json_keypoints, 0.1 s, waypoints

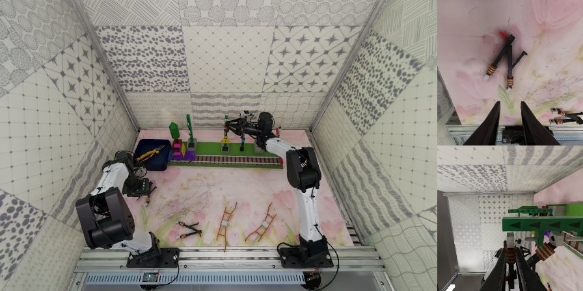R 543 -3 239, 28 96 2, 1 1 -100, 15. L 241 394 87, 5 -3 -100, 8 -100 3, 33. Camera -135 44 878, 64 0 -76, 0 -100 0
{"right": {"points": [509.6, -118.0, 237.5, 542.9, -3.0, 257.1, 543.4, -2.5, 221.7]}, "left": {"points": [234.9, 397.6, 206.6, 243.1, 367.6, 87.7, 238.7, 420.7, 86.0]}}

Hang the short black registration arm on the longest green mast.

{"right": {"points": [510.4, -117.9, 233.6, 544.2, -2.8, 244.6, 543.9, -2.6, 224.6]}, "left": {"points": [235.7, 397.4, 206.4, 243.0, 367.3, 87.5, 239.1, 419.8, 85.7]}}
